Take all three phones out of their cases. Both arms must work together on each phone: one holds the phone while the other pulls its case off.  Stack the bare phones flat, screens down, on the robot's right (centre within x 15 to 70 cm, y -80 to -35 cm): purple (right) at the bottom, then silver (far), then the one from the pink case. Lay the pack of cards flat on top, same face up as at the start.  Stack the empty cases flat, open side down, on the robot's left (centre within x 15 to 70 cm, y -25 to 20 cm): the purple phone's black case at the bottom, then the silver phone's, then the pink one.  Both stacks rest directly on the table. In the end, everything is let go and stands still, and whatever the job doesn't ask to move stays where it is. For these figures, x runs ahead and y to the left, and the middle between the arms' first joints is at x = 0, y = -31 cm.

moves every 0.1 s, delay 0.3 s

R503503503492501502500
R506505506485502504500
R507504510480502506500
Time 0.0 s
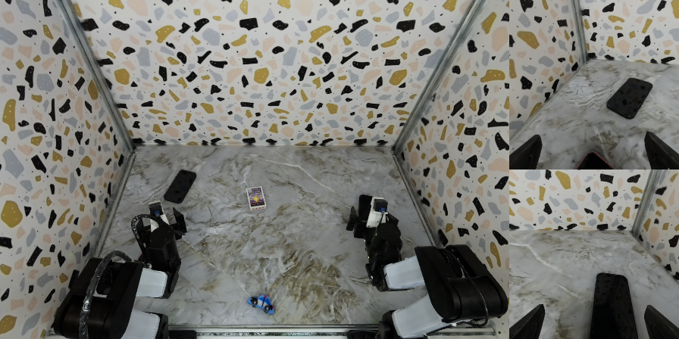C549 R594690375516520597599493485093 L425688368459518589591509540093

R509503511477503507500
R509514507472503508500
R508521503469503509500
R508520501469503509500
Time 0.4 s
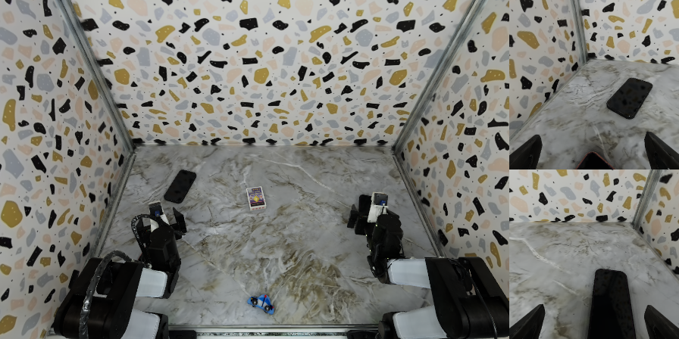C549 R595690378517531594599494485093 L425688368459518589591509540093

R508519500470503509500
R507520499469503509500
R507520497469503509500
R507518497469503509500
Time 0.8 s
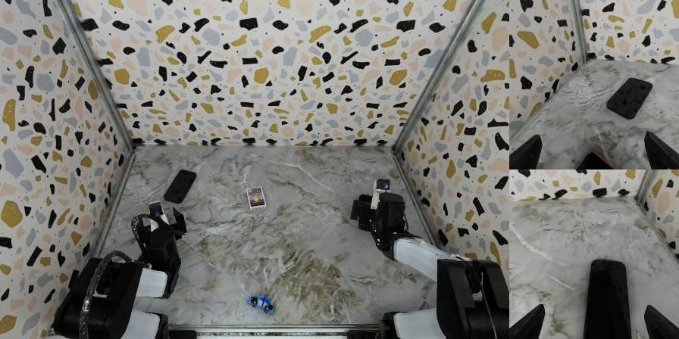C549 R598692382517554582598496483093 L425688368459518589591509540093

R507515497470503509500
R507515496470504509500
R506514494470504509500
R506513492470504509500
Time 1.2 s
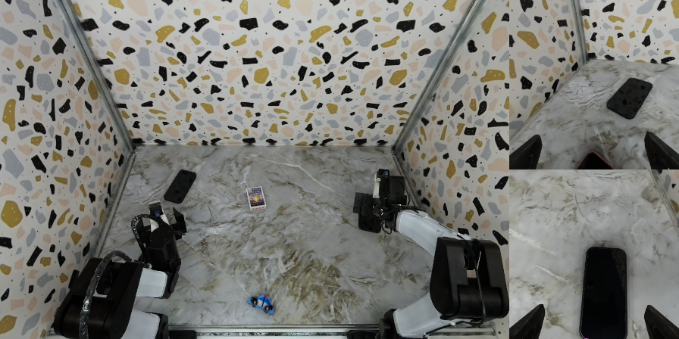C549 R601696386515575564598497481093 L425688368459518589591509540093

R506512491469504510500
R505511489471504509500
R504509487473504508500
R502508484475503508500
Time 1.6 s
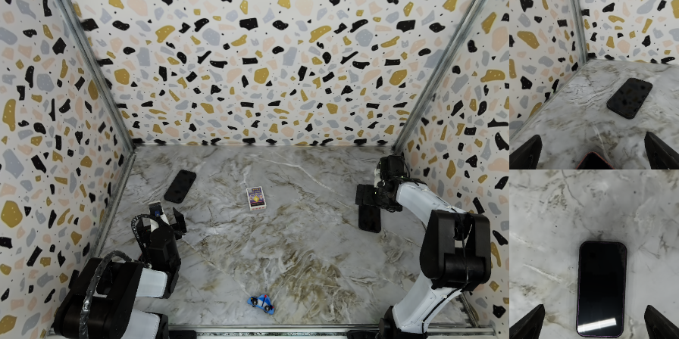C549 R604699390511590542598498478093 L425688368459518589591509540093

R501506485476503507500
R502505486477503507500
R503505486477503507500
R501504483481503506500
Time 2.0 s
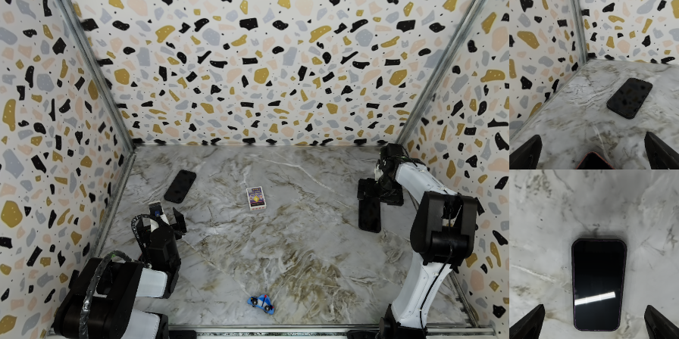C549 R606702392506597522597499476093 L425688368459518589591509540093

R499502481486503505500
R497500480489502504500
R498498484492502503500
R499498489494502503500
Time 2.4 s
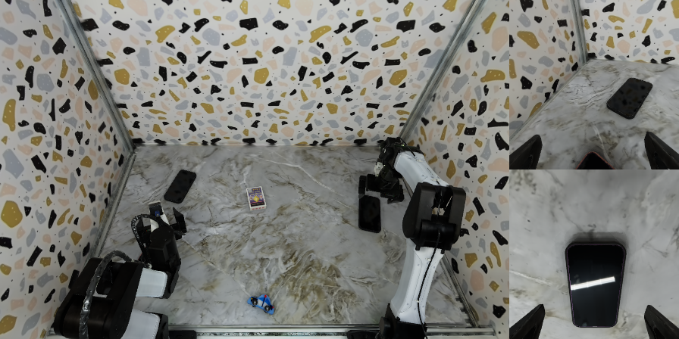C549 R608704394503600508597499475093 L425688368459518589591509540093

R499499491495502502500
R499500492496501502500
R499501494497501501500
R500501496
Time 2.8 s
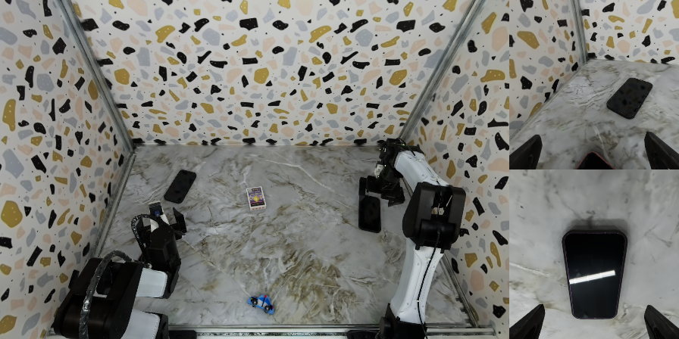C549 R607703391501600503597500474093 L425688368459518589591509540093

hold
hold
hold
hold
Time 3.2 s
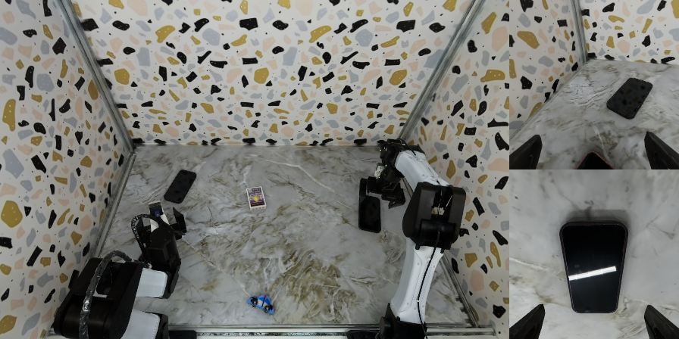C549 R607703389500600500596500473093 L425688368459518589591509540093

hold
R500510500501499500492
R499519500501499500493
R499526498
R499523498
R499521499
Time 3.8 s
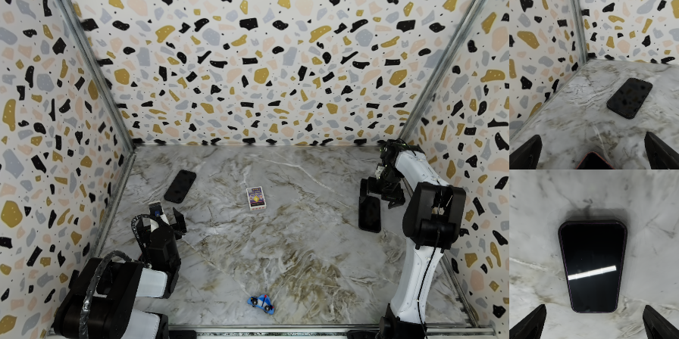C549 R607704389500600500596500473089 L425688368459518589591509540093

R499519500
R499518498
R499517498
R499516498
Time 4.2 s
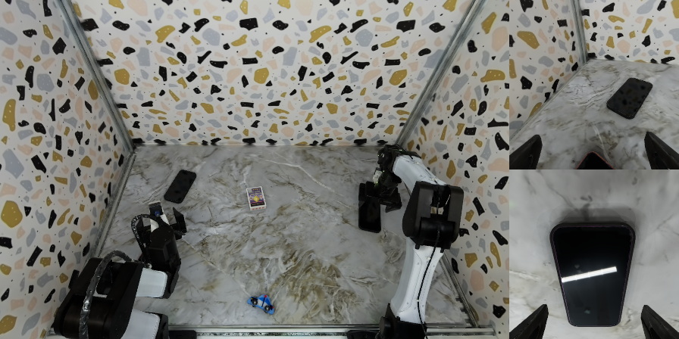C549 R607710389500600500596500473087 L425688368459518589591509540093

R499516498
R499516497
R499515496
R499512496
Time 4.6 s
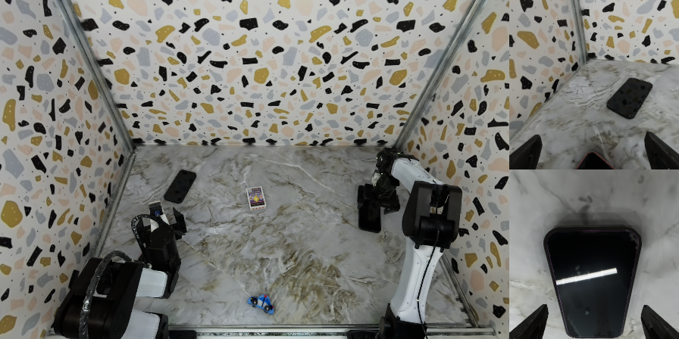C549 R607713389500600501596500473087 L425688368459518589591509540093

R499509496
R499508496
R499507496
R499507495
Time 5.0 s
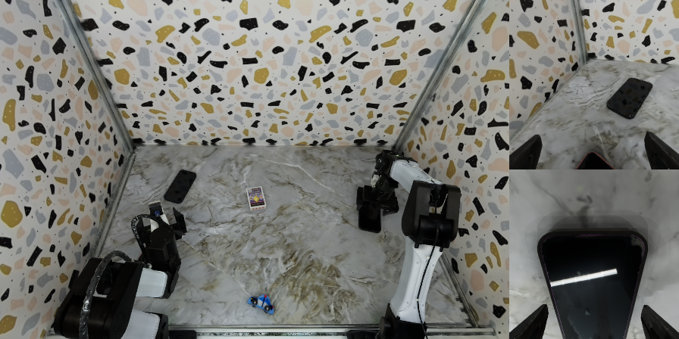C549 R607715389500600501596500473087 L425688368459518589591509540093

R499506496
R499504498
hold
hold
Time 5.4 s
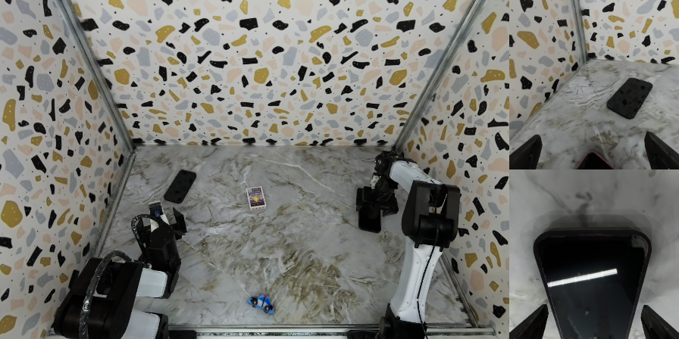C549 R607716389500600500596500473087 L425688368459518589591509540093

hold
hold
hold
R500500499499499500460
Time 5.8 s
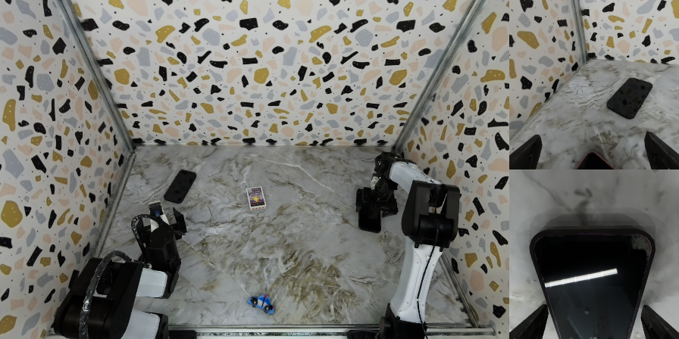C549 R607717388500600501596500473087 L425688368459518589591509540093

R500500499499499500460
R500500499499499500473
R500500500500499500473
R500500500500499500473
hold
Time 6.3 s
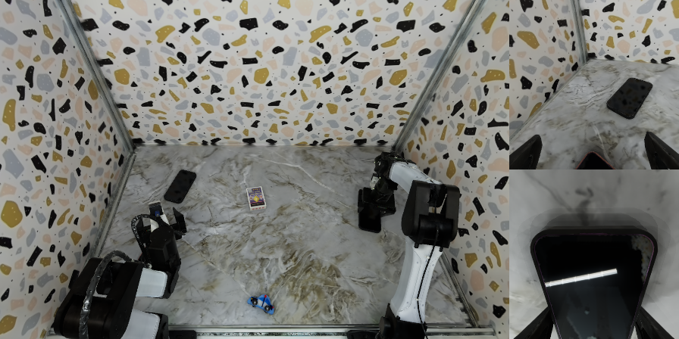C549 R607717388500600500596500474074 L425688368459518589591509540093

hold
hold
hold
R500480500 L501477500500500500460
R500461500 L503454500500500500460
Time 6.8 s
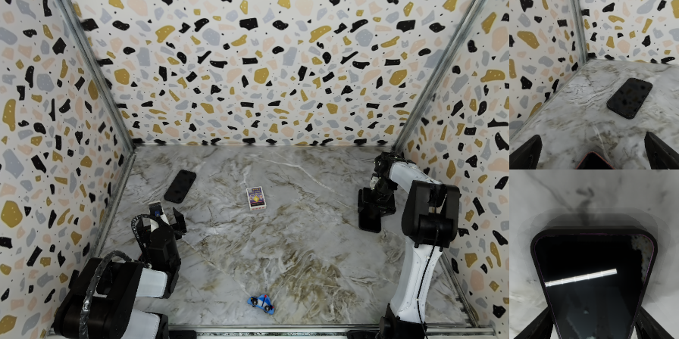C549 R607717388500600500597500474074 L425688368459518589591509540093

R493451505503502501490 L518452502499502497466
R487447512507503502490 L531470503495504495486
R481450512509504503490 L539505500486505495493
R472458516513506504490 L537519494485503496500
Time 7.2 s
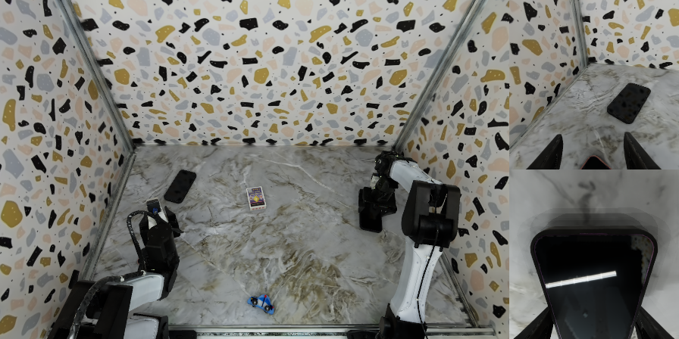C549 R607714388499600499597500475074 L426679368460515590591507540050

R464464522517507505490 L536512491490501496500
R459467527521509506490 L536504490494501495500
R469471523518508505490 L522498493497498496500
R469472523519508507490 L520496492498498497500
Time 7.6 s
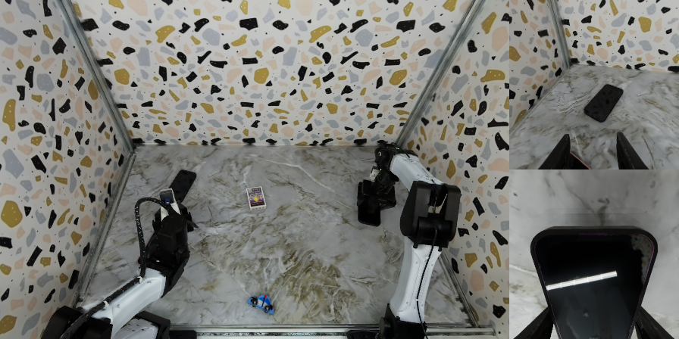C549 R603708391497600501596503473074 L440676368470524592595506530040

R467471525520508509490 L524495489498498497500
R461469526522509511490 L534495486498501498500
R468466525520507509490 L523494489
R464464527521506510490 L519494486500498499500
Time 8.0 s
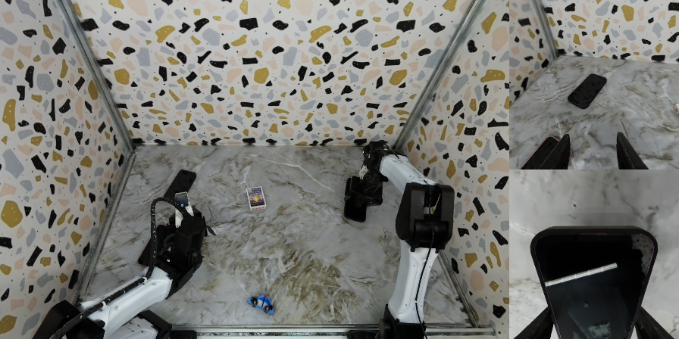C549 R592708394493599511595510470074 L451678365475529592597504525040

R462463527522507512490 L520492483500498500500
R458463526523507513490 L530489479501500500500
R465462524520506511490 L519489485
R462458525521505513490 L515490483502498501500
